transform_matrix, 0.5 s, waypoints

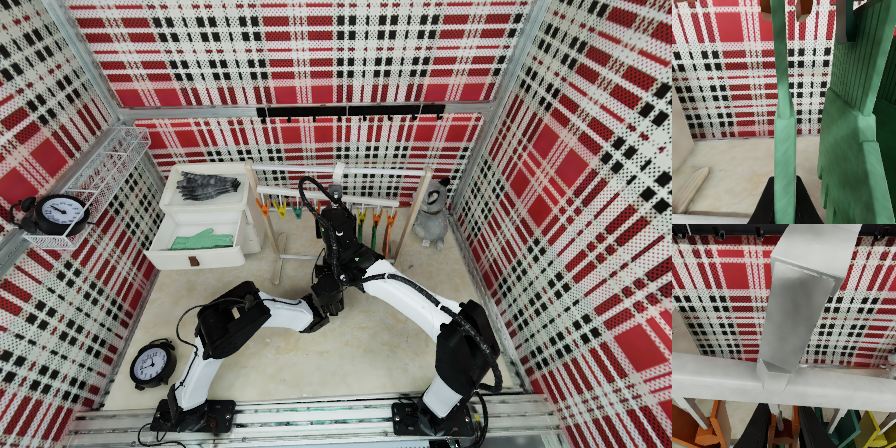R 436 -50 327, 98 7 -17, 7 -100 0, 19. L 412 -46 179, 100 2 5, 2 -100 -3, 8. Camera -122 -62 885, 67 1 -75, 1 -100 0
right matrix: 0.173 0.073 0.982 0.436 0.014 -0.997 0.071 -0.050 0.985 0.002 -0.174 0.327; gripper: 0.019
left matrix: -0.053 0.020 0.998 0.412 -0.033 -0.999 0.018 -0.046 0.998 -0.032 0.053 0.179; gripper: 0.008

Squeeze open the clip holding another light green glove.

right matrix: 0.173 0.072 0.982 0.436 0.014 -0.997 0.070 -0.050 0.985 0.002 -0.174 0.327; gripper: 0.004
left matrix: 0.020 -0.099 0.995 0.347 -0.167 -0.982 -0.094 -0.046 0.986 -0.164 -0.036 0.154; gripper: 0.000
